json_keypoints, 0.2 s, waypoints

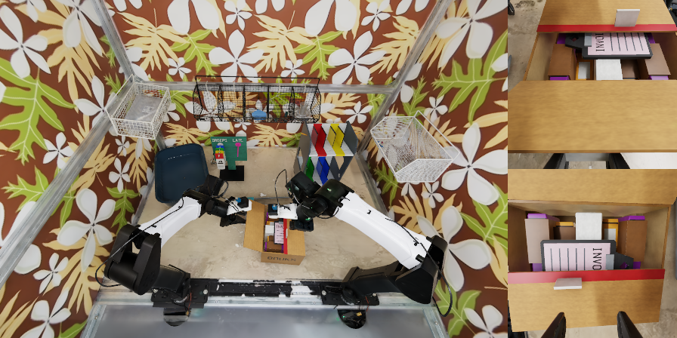R 190 -94 194, 11 24 -97, 99 -6 10, 40. L 230 76 137, -4 -81 -58, -100 5 -1, 28. Camera -130 44 880, 63 0 -77, 1 -100 1
{"right": {"points": [176.8, -122.1, 309.5, 160.6, -92.0, 190.7, 219.8, -95.6, 196.6]}, "left": {"points": [235.1, 173.4, 206.5, 206.2, 77.0, 136.8, 254.2, 74.4, 137.1]}}

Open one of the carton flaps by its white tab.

{"right": {"points": [173.2, -112.6, 306.3, 148.5, -87.2, 187.8, 208.6, -91.5, 189.7]}, "left": {"points": [235.1, 173.4, 206.5, 207.2, 76.9, 136.8, 253.2, 74.5, 137.1]}}
